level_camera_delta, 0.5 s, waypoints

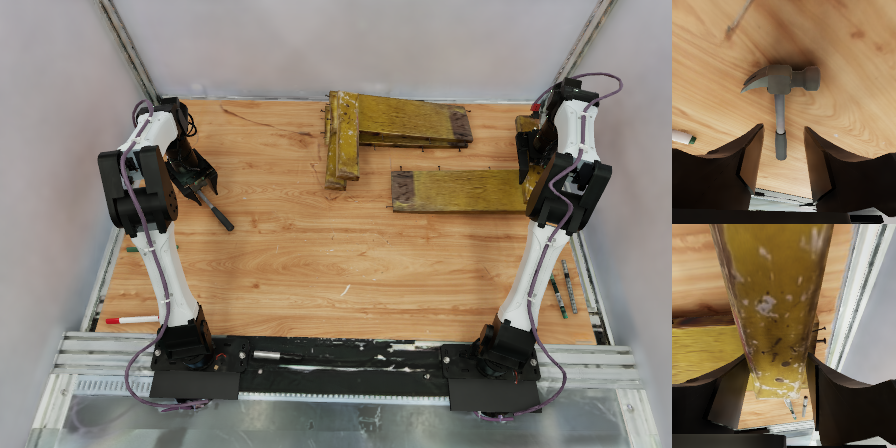R 496 883 615, 10 99 10, 99 -9 -11, 58. L -340 900 580, 0 100 0, 74 0 67, 41. Camera 934, -1 88 48, 100 1 0

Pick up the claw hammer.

R500500500500500500459 L500529496498501500499
